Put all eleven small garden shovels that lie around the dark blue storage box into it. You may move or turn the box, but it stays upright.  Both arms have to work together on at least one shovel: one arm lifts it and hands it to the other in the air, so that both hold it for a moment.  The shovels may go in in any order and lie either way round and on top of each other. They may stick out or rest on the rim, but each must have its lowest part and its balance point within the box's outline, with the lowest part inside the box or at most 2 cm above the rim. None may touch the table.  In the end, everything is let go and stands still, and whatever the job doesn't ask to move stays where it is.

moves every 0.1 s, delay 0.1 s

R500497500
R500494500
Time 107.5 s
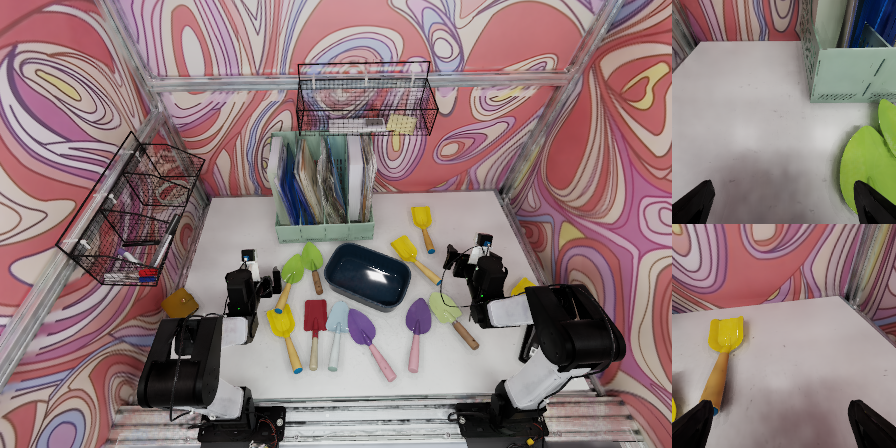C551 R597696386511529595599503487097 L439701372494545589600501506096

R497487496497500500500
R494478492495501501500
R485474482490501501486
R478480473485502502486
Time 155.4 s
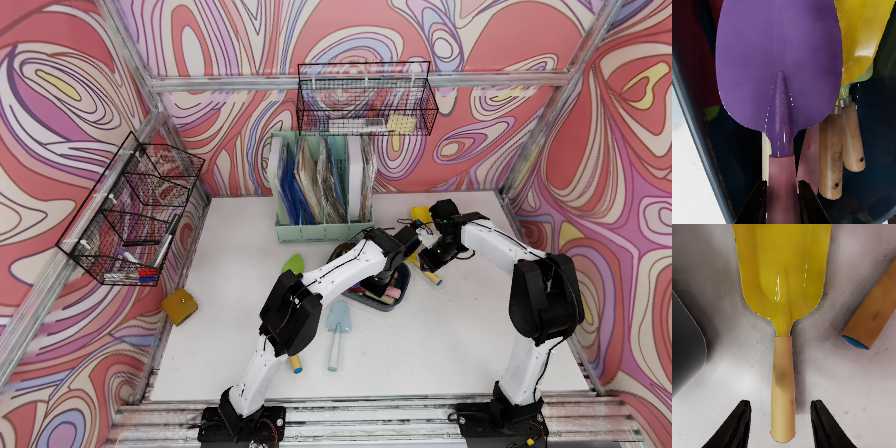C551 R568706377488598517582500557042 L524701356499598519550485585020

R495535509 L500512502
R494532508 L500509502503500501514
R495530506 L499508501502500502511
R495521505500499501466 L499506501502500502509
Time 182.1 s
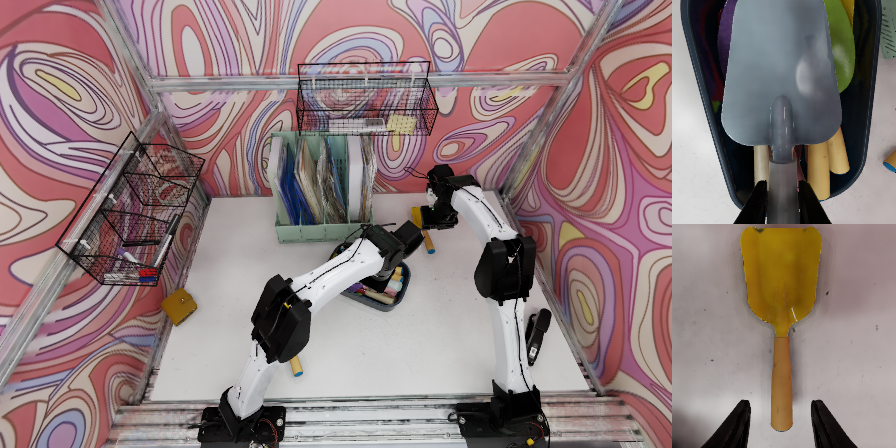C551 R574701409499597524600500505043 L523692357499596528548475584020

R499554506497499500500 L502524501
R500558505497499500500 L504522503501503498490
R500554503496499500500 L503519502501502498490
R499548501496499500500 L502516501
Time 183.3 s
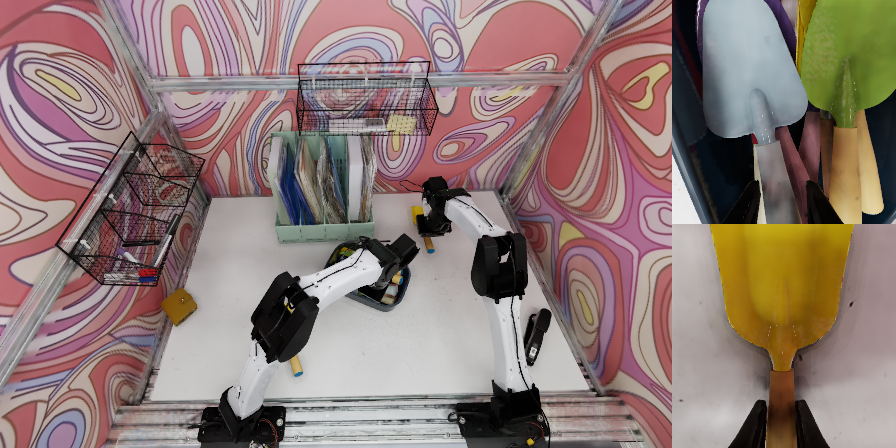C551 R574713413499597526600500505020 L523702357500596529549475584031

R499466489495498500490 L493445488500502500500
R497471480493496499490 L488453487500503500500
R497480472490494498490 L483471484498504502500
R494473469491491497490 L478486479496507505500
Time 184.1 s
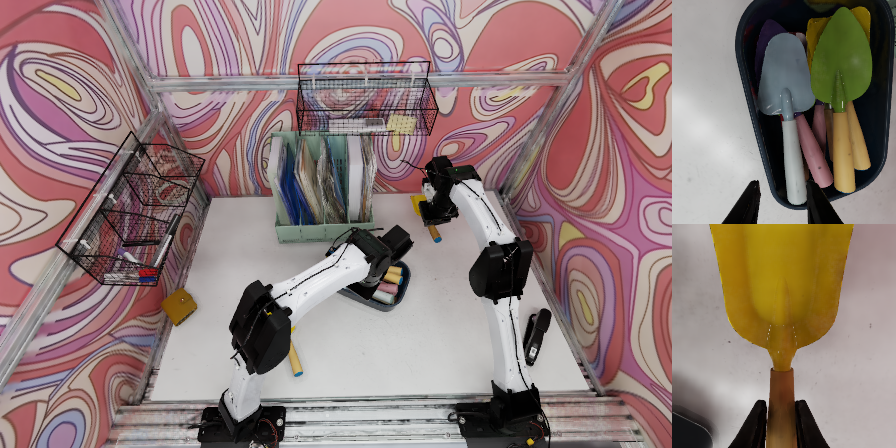C551 R571691407499598522599497516020 L515687350498596528556478580031

R483486467495487497490 L474496477499510501506
R479490463494486497490 L466499471498511502500
R473494463495484496490 L466496470498512501500
R470497465497484496490 L468495472499512500500
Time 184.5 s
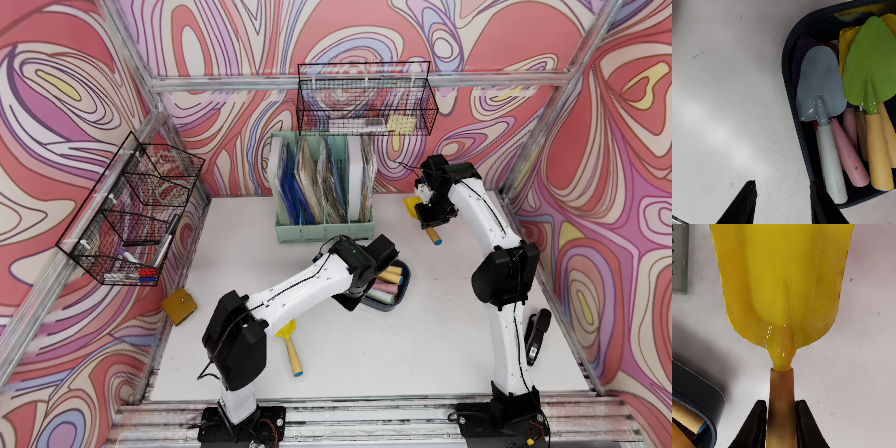C551 R565685398498598519596496528020 L505686342497596526563481575036

R471501467498485496490 L469498472499513501500
R472502471499485496490 L468500471498513501507
R472501475500485496490 L468500470498513502507
R473500477500486496490 L467500471498513502500
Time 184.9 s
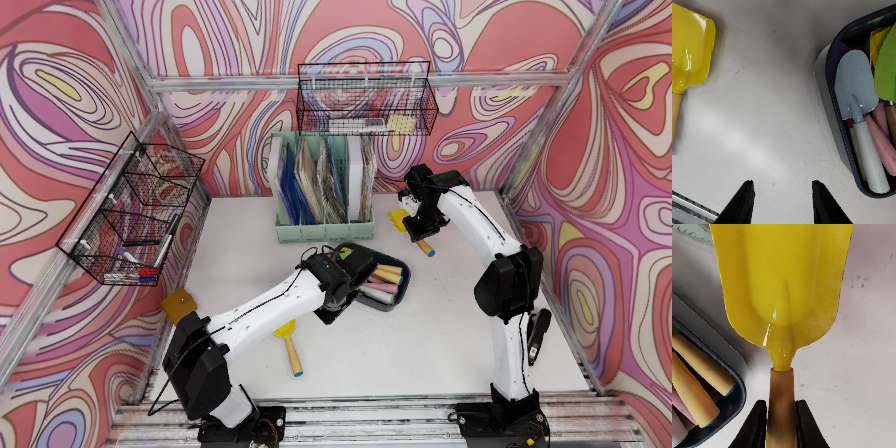C551 R556684386499599515590494543020 L494685334498596526571483568040

R472501477500486496490 L467503470498513502500
R473502477500486496490 L465506469498513503500
R473502477500486496490 L464509468497513504500
R474502478500486496490 L465513468497513504500
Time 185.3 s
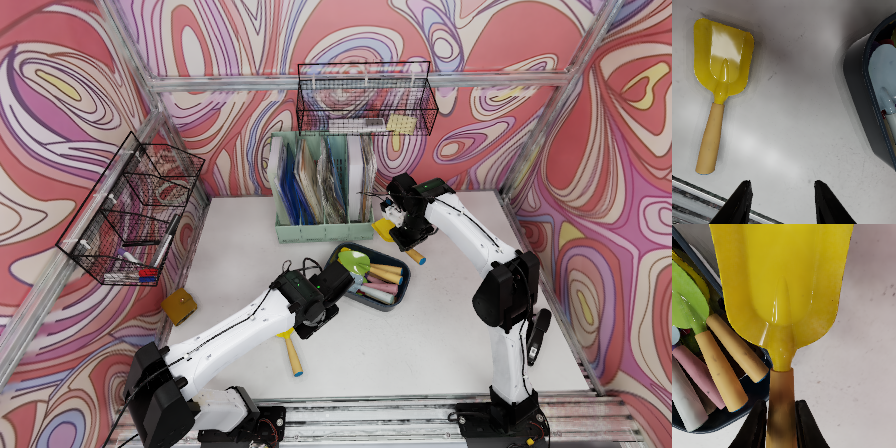C551 R546683378500599515582492556020 L483685326499596527579484560042

R473501480500486496490 L465518469497512504500
R476502481499487496490 L467521470497512504500
R483502486499490496490 L477516478497510503500
R485502487499490496490 L485514484497508503500
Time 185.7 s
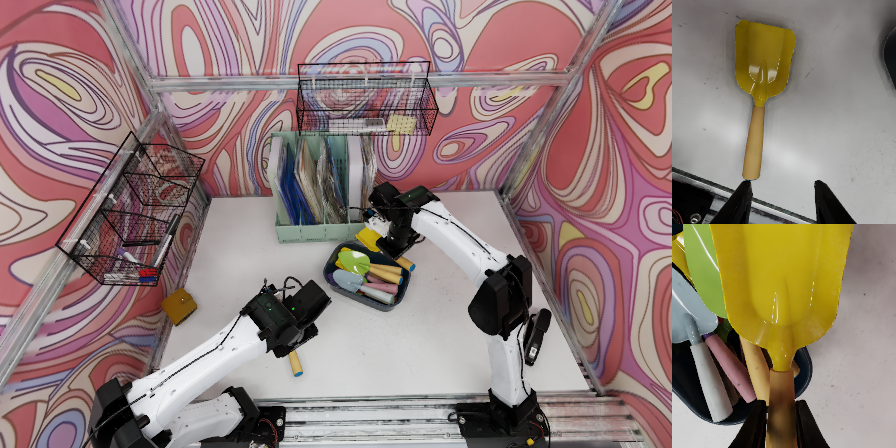C551 R537683372500599516573489567020 L472689317499596527585486551042

R486502488499490495490 L491513489497507502500
R485502488499490495490 L492515489497506502500
R485503489499491496490 L493513491498505501500
R488506490498492496490 L496510493499505500500
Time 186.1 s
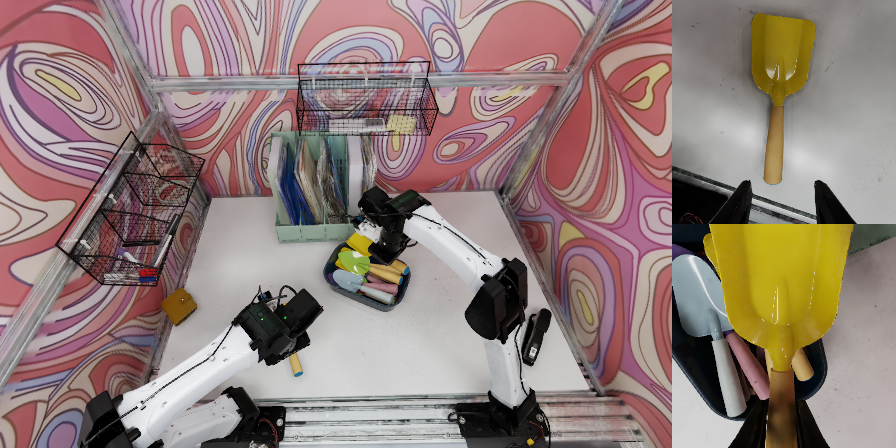C551 R531682368500599517567487574020 L469693314497597526588490547042

R495508494498495496490 L499507495499504499500
R497508497498496496490 L501508497499503499500
R497508500498496496490 L502510499
R495508500498495495490 L502513499
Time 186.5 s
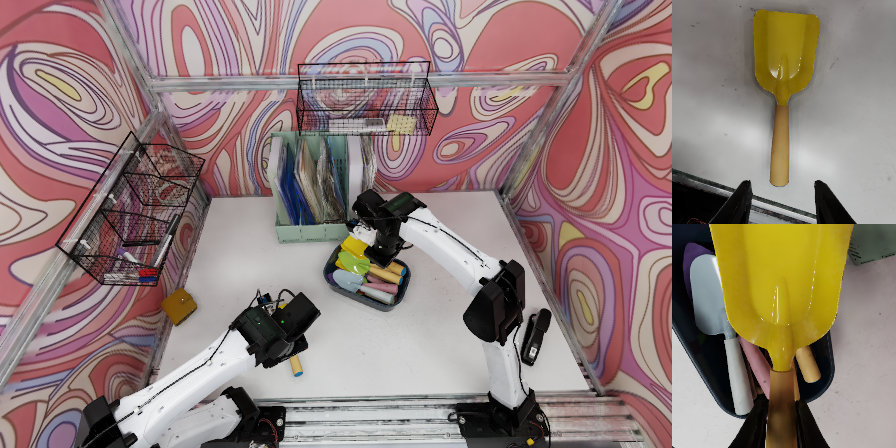C551 R529681367500598518563486577020 L468694313497596526589490544042

R494510500497495495490 L502513499
R494515499496494494490 L503513499
R497518498495496494490 L503510499
R499517498495497495490 L502508499
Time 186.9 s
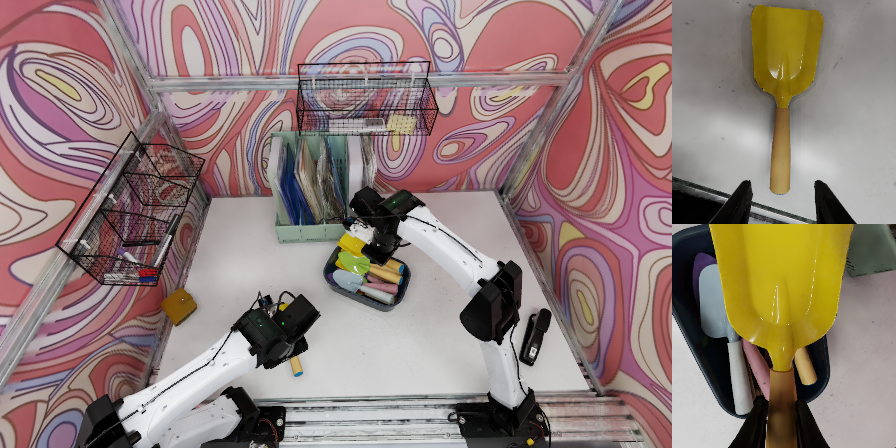C551 R527679368499598519560485579020 L468697313497596526589490544042

R500516498496498495490 L502506498
R500514498496498496490 L502505497
R500515498496499496490 L502505497
R499515498496499496490 L502505496
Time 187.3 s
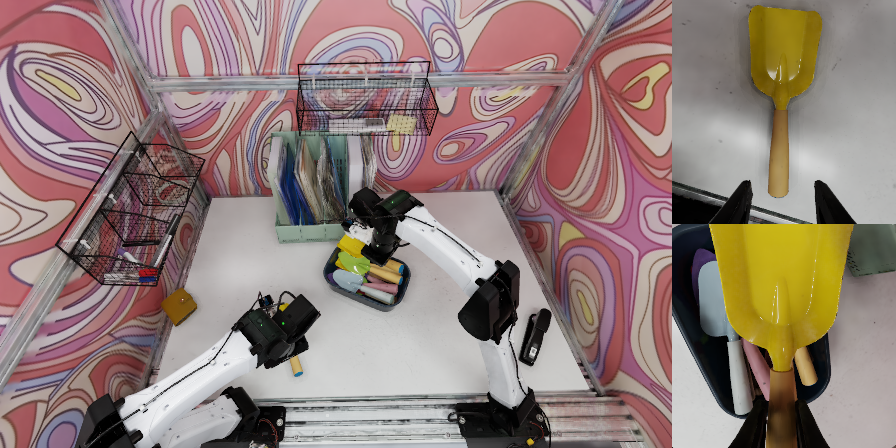C551 R527680368500598519559485579020 L468697314498596527589490544042

R500513499497499496490 L501505497
R500509499498499497490 L501503498
R500502499 L501501499
hold
